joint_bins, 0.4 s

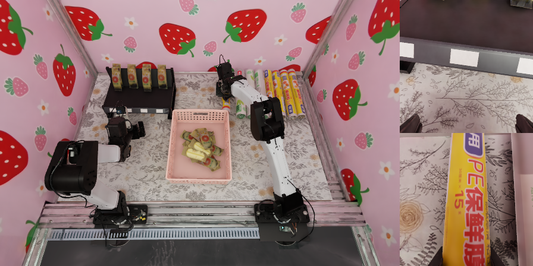R joints 21 146 124 -34 15 18, 595 -131 35, 59 -5 -81, -6 -100 1, 39. L joints -1 89 25 34 -6 -4, 378 318 61, 85 9 -52, 11 -99 1, 94. Camera -167 -3 889, 51 1 -86, -1 -100 -1

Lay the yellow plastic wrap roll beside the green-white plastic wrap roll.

128 129 123 135 128 128 91 128 128 128 128 128 128 255
